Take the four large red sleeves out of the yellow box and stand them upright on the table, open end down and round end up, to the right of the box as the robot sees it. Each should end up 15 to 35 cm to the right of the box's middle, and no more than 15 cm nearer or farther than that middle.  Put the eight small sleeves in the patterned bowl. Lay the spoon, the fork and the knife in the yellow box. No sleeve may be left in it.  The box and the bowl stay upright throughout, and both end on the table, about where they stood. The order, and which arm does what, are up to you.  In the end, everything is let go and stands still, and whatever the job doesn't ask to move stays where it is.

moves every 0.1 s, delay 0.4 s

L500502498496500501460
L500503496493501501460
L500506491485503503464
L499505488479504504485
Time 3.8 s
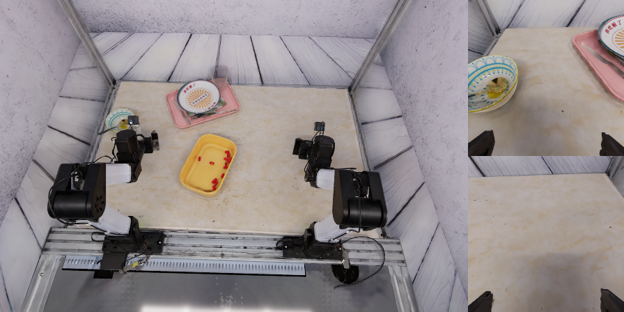C561 R577714391511548587599498489087 L414710398488543589599507510086

L496499487475507506492
L492500484470509507500
L481503482465512507500
L473505481462514507500
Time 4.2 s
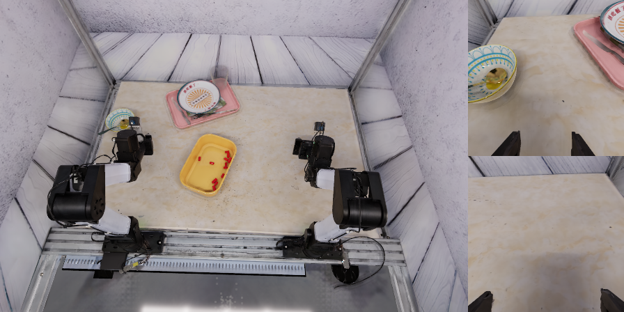C561 R577714391511548587599498489087 L414712396488551585599509509036

L466508480459515506500
L465514477456516504500
L466516474454517502500
L467512472454518501500
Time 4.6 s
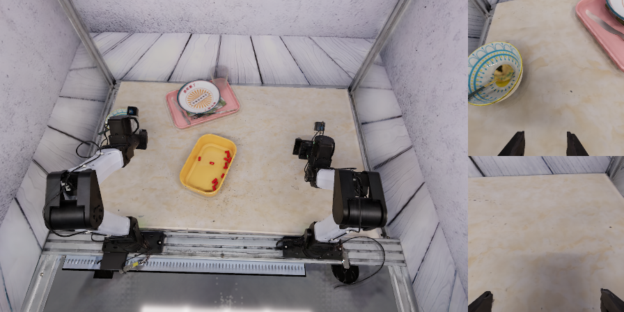C561 R577714391511548587599498489087 L409707397488567573598517500033

L468507473455518499500
L469504472456518497500
L469503473459516496500
L470503474461515495500
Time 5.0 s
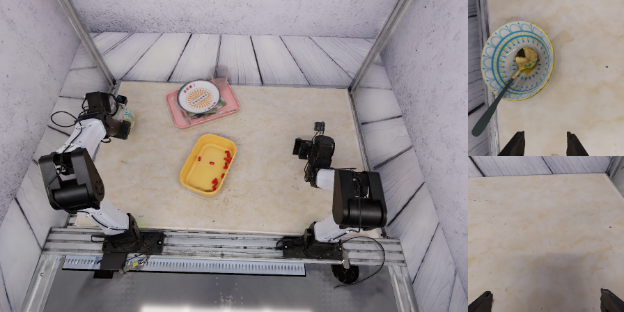C561 R577714391511548587599498489087 L396707399488585551597522486033

L477505477467512495500
L484507480472510495500
L493510483479507496500
L497511489485505497500
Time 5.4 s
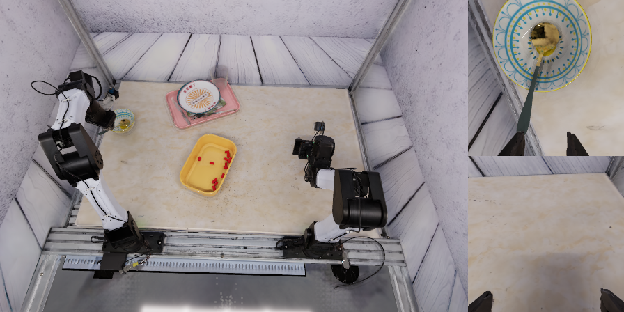C561 R577714391511548587599498489087 L381706402491598519592516465033

L501509487488503497500
L503506486490502497500
L504504485491501497500
L504503486492501497500
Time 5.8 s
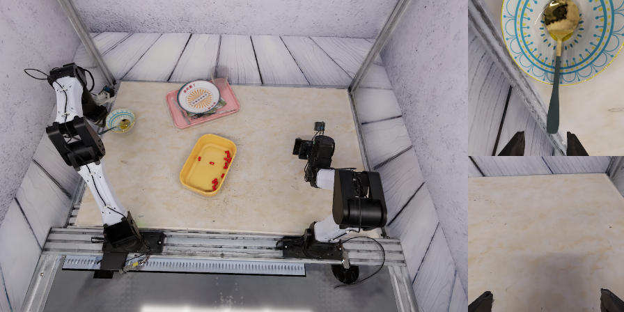C561 R577714391511548587599498489087 L373708404491600503589509455033

L503504487493501497500
L504505487493501497500
L503505488494500497500
L502503491495500498500
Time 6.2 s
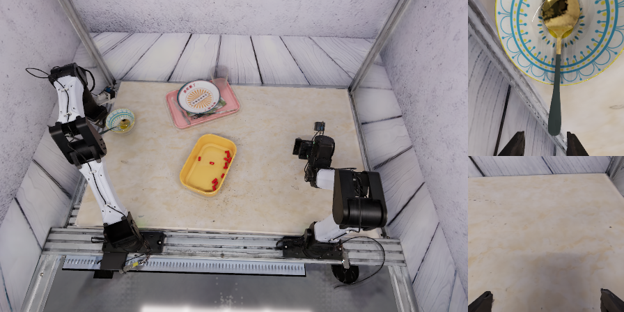C561 R577714391511548587599498489087 L372709404491600500588508454033

L501502494497500499500
L500500498
hold
hold
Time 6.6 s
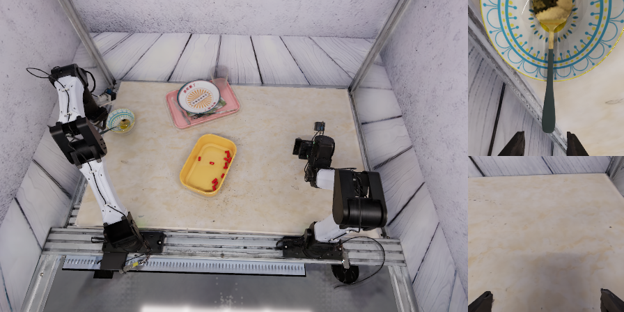C561 R577714391511548587599498489087 L373710402493600496588504453033

hold
hold
L497506503502500500500
L496512504502501501500
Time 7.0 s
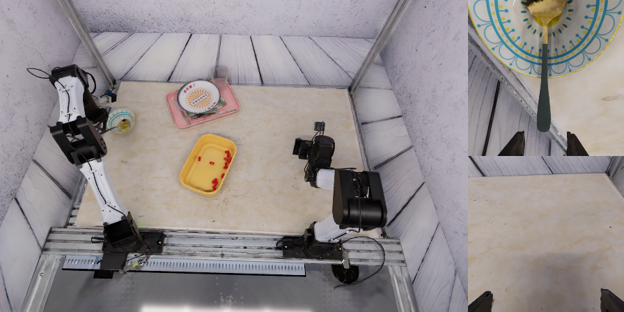C561 R577714391511548587599498489087 L374711401494600493588502453033

L495519506503502501500
L495520507504502501500
L497516506504501501500
L499511503503500501500
L500503503503500501500
L500497504504500501500
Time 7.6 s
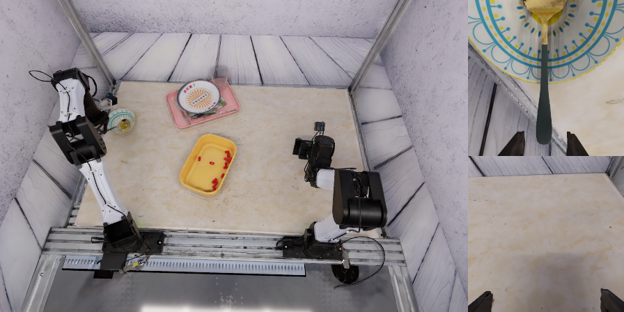C561 R577714391511548587599498489087 L373714400494599492588501452033

L499493505504500502500
L500493504504500501500
L500493503503500501500
L500493503503500501500
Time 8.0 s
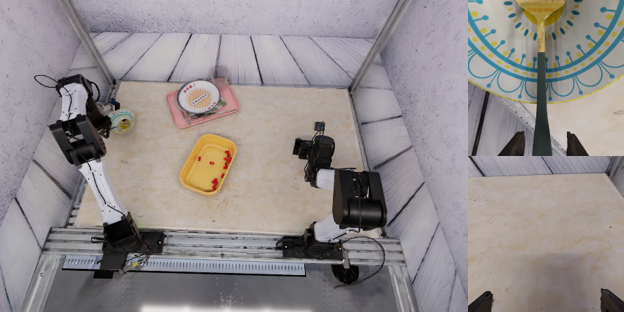C561 R577714391511548587599498489087 L373721400495599490588500452033

L500493502503500501500
L501493502503500501500
L500493502
L500494503
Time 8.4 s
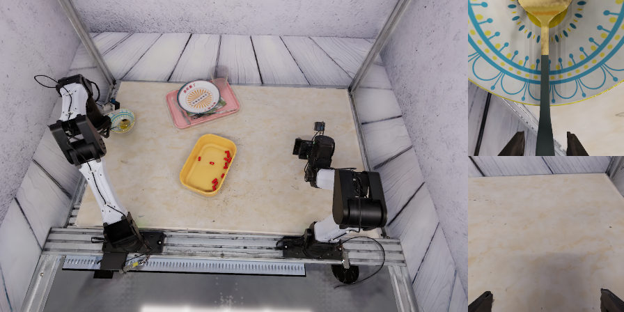C561 R577714391511548587599498489087 L372721400495599491588500452033

L501498502
hold
hold
L501500500500500500493
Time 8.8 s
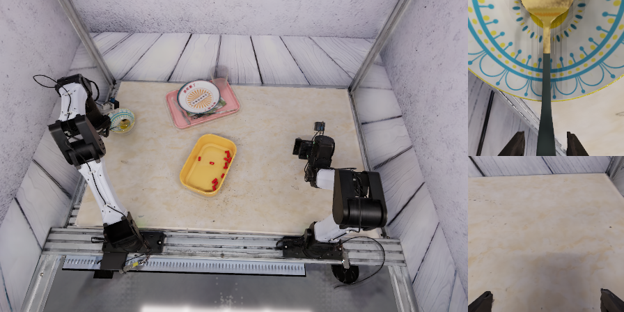C561 R577714391511548587599498489087 L372720400494600493588502452033

L501500500500500500493
L501500500500500500486
L501500500500500500486
L500500500500500500487
L500500499500500500491
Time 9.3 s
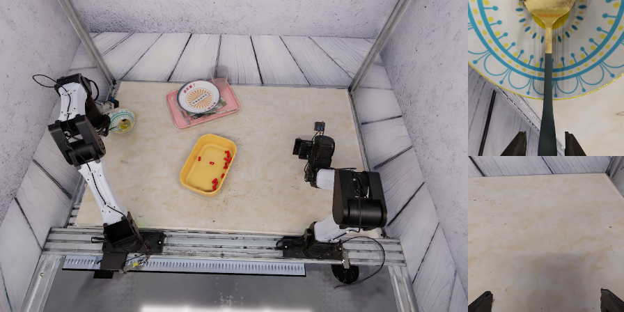C561 R577714391511548587599498489087 L372719401494600494588503452028

L500500499500500500491
L500500500500500500495
L500500500500500500495
L500500500500500500495
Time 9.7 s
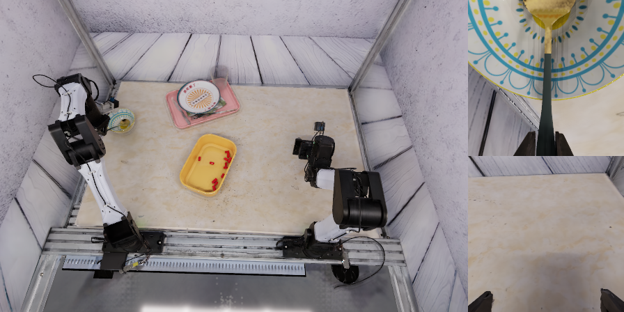C561 R577714391511548587599498489087 L372719401494600494588503452014

hold
hold
hold
L500492496
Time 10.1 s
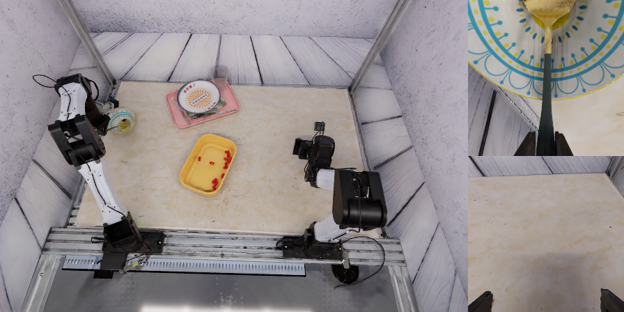C561 R577714391511548587599498489087 L372719401493600494588503452014

L500484493499500499490
L499470491501500500490
L497459490502500500490
L506457493507498501490
L517461495511497501490
L542476489511496498490
L559490489511494496490
L575500488511494494490
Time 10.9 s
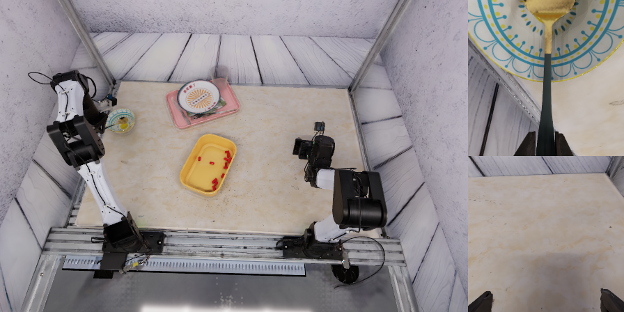C561 R577714391511548587599498489087 L372713400493600496588504452014

L579502489511494494490
L578501487512492494490
L576499488512491494490
L576500487512490493490
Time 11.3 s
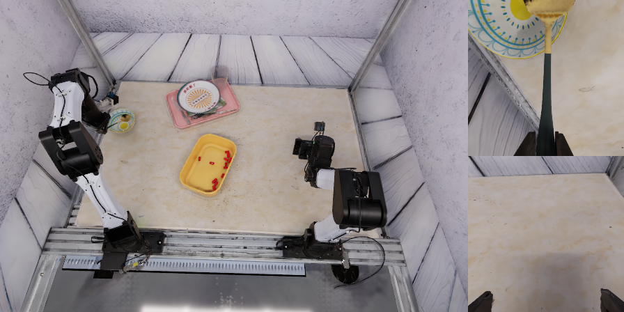C561 R577714391511548587599498489087 L385704391494600503589507454014

L577501487511490493490
L577502487510490493490
L577501487510490493490
L572501488509490493490
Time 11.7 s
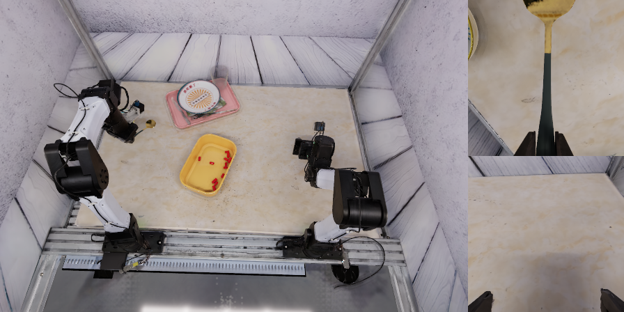C561 R577714391511548587599498489087 L412703382499599511589506456014

L567501487509490494490
L558500492509491495490
L552500495509492495490
L544505499508493496490
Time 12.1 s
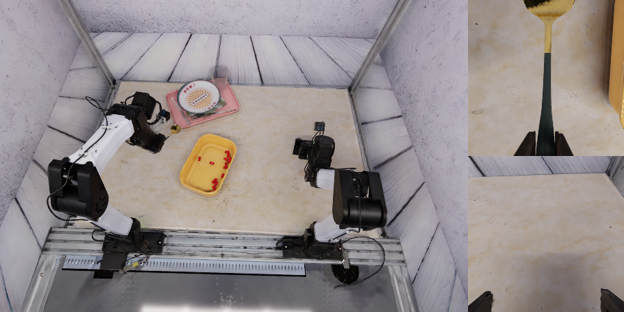C561 R577714391511548587599498489087 L438703373505598519590504457014

L540511500508495496490
L524519501505496499490
L511523501502498501490
L503517505501498502490
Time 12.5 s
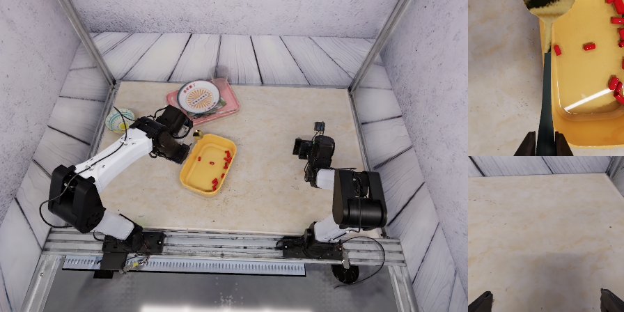C561 R577714391511548587599498489087 L459703365511596524590501457014

L501512508501498502490
L502508509502498501490
L501508508502498502490
L500508507501498502490
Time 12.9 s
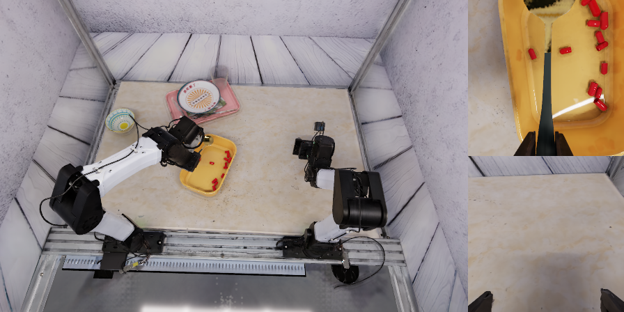C561 R577714391511548587599498489087 L466707361513596526590500457014

L500508507501498502490
L500507506
L500505504
L500502502
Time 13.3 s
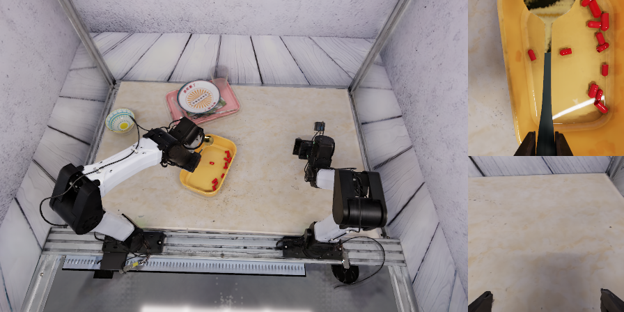C561 R577714391511548587599498489087 L466708362513595527590500457014

hold
hold
hold
hold
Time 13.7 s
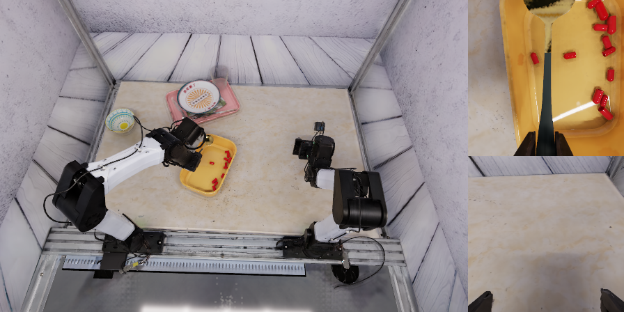C561 R577714391511548587599498489087 L467710364511595528591502458014

L503508499497499501507
L507514498495498502500
L505522496485499506500
L503523494476500509500
L506518503476500508500
L508514506479500507500
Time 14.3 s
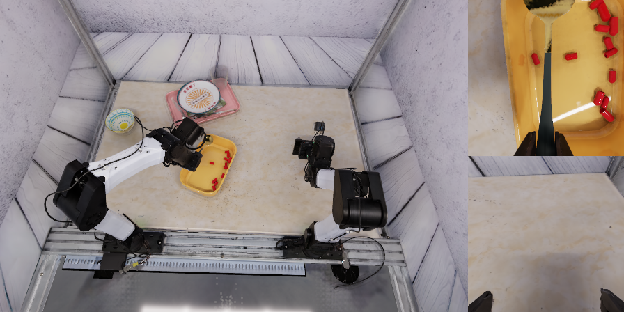C561 R577714391511548587599498489087 L466711364510596527591502459014

L504514505487500503500
L503516502494501500500
L499517495497501499500
L498520493
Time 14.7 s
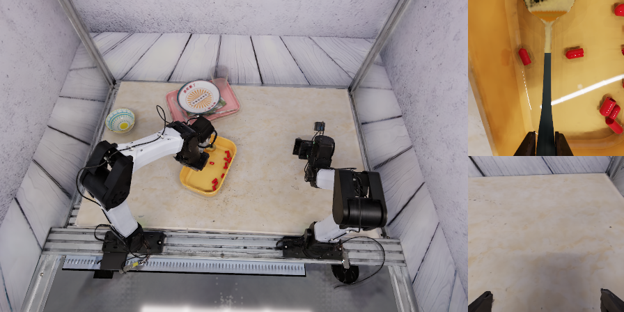C561 R577714391511548587599498489087 L469721365500600510591504460014

L495522489496501500500
L494522487495501501500
L495516488495501501500
L496511489495501501500
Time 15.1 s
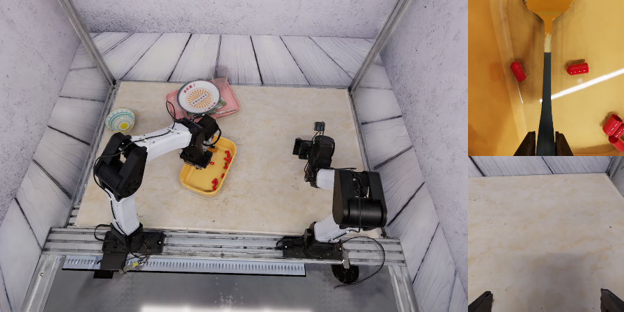C561 R577714391511548587599498489087 L470726367498600505592504460014

L496506490495501501500
L496505491495501501500
L496505491495501501500
L496505490494501501500
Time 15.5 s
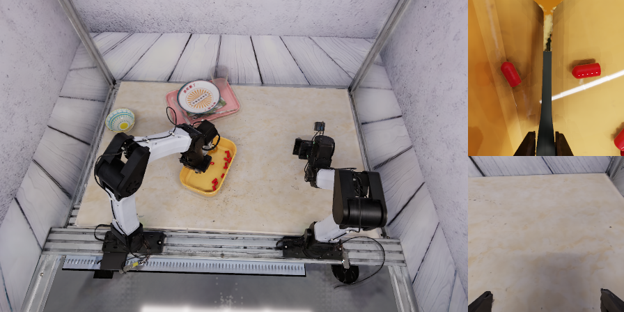C561 R577714391511548587599498489087 L470731366498600505592504460014

L497504491495501501500
L497503491495501501500
L497501492496501501500
L497500494497501501500
L497500497
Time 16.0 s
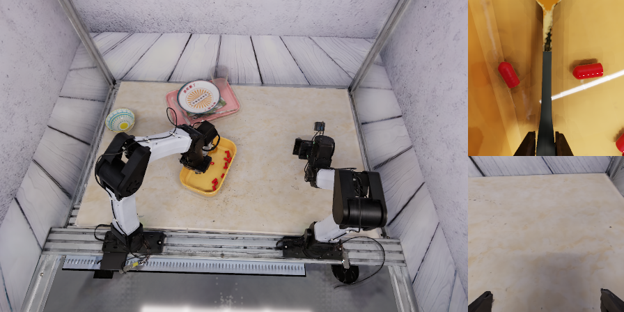C561 R577714391511548587599498489087 L470732366498600505592504460014

hold
hold
hold
hold
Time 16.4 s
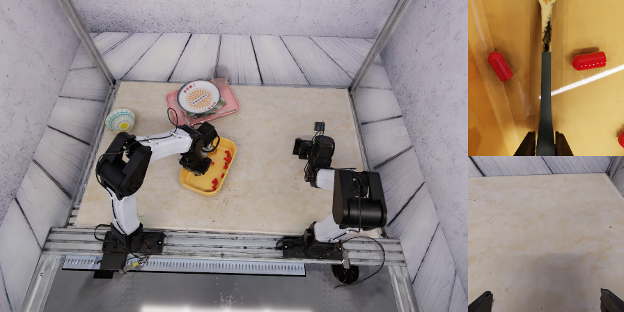C561 R577714391511548587599498489087 L469732364497600500591502459014

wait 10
L501500501500500499514
L501500501500500499509
hold
hold
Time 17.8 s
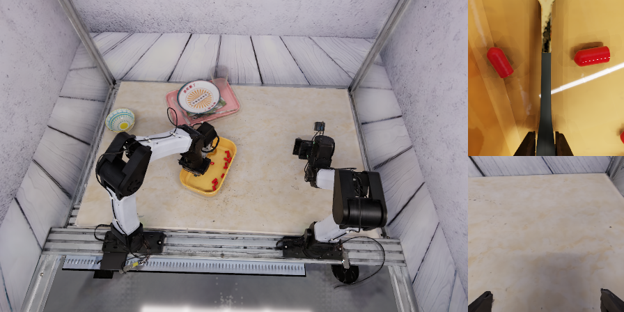C561 R577714391511548587599498489087 L468733363497600500591502459014

hold
hold
hold
hold
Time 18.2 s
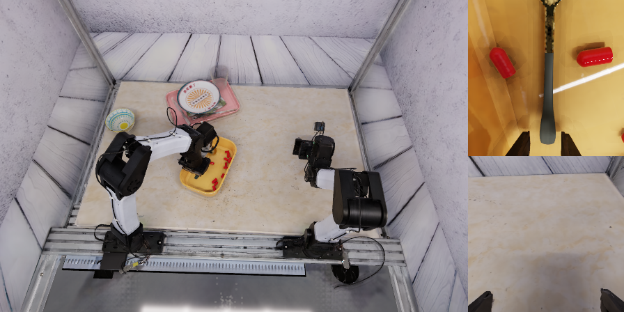C561 R577714391511548587599498489087 L468733363497600500591502459024

hold
L501491498500500501500
L500483496499500501500
L501468493498503501500
L503454494498507500500
L506452497500521497500
L506454499502534493500
L506462499502544492500
L508466502502549491500
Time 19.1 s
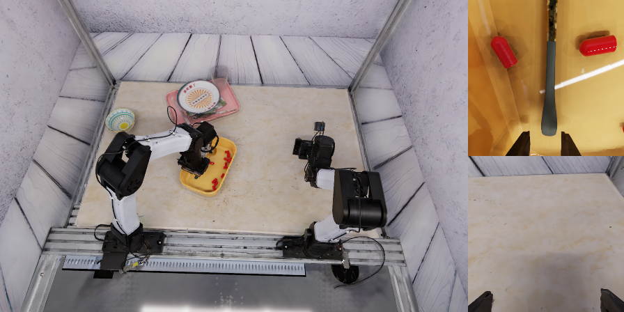C561 R577714391511548587599498489087 L467732362495600497591503459024

L514472509504552490500
L517476516505552489500
L519482519505552490500
L520488520505551491500
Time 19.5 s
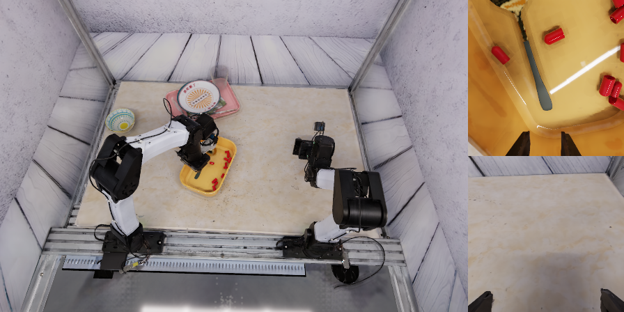C561 R577714391511548587599498489087 L470721362499600497575499434024

L519494518504549492500
L518495517504546492500
L517493516504539493500
L516492514504533493500
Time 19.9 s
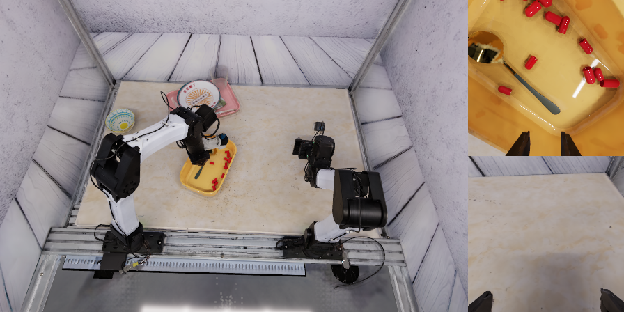C561 R577714391511548587599498489087 L475715367508600500535497406024

L512492510503523495500
L509493507502515496500
L506494504501508497500
L504494502500504497500
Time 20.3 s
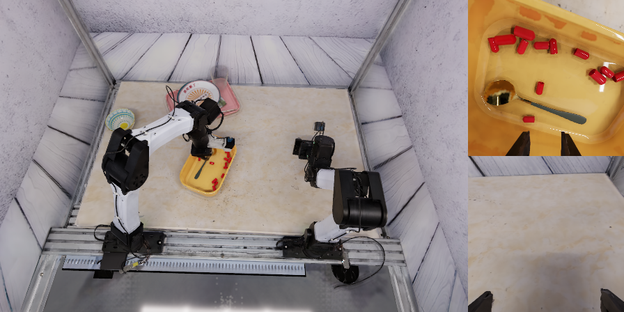C561 R577714391511548587599498489087 L480716372513599499494500400024

L504494501500502497500
L504493500499502497500
L504494500
L504494500
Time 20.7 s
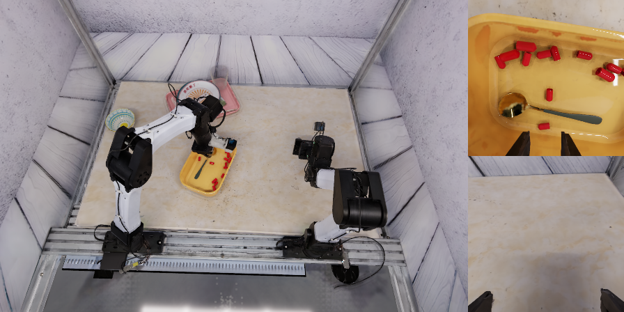C561 R577714391511548587599498489087 L482715374515599499479502402024

L503495500
L502497500
L501498499
hold
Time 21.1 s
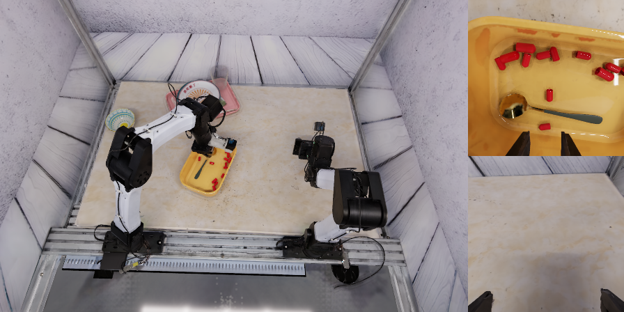C561 R577714391511548587599498489087 L482715374516599498478502403024

hold
hold
hold
hold
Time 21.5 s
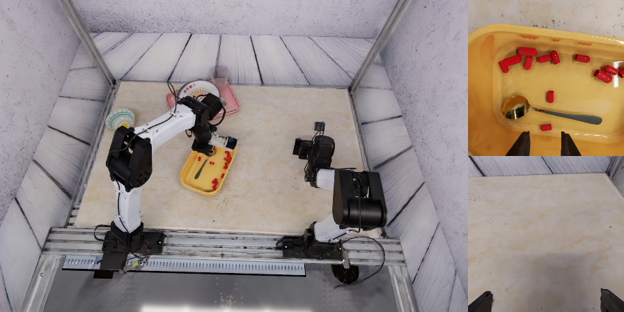C561 R577714391511548587599498489087 L483714374518598498477502403024

L501509502502499500495
L502517503502498499495
L503526504503497499500
L504532504503497499500
L504533504503497499500
L504533504503498499500
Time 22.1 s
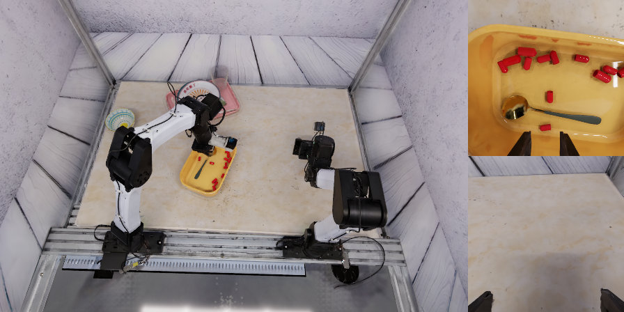C561 R577714391511548587599498489087 L483714374518598498477502403020

L503532503
L503531503
L501527500501499500500
L499523497499498501500
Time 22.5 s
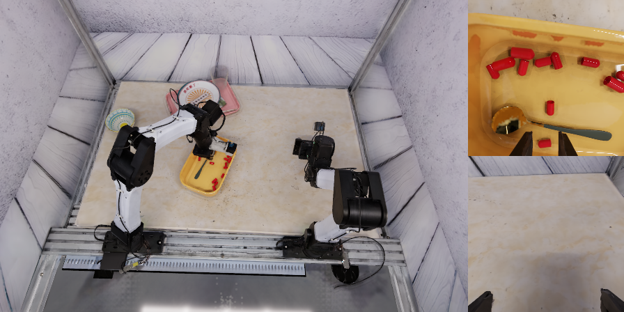C561 R577714391511548587599498489087 L483723374519598498478503402019

L499515497
L500510498
L500507498
L500506498
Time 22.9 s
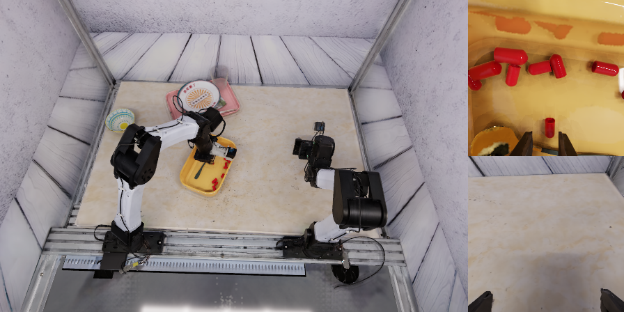C561 R577714391511548587599498489087 L483731373519598498478503403019

L499506498
L499506497
L499505497
L500503498
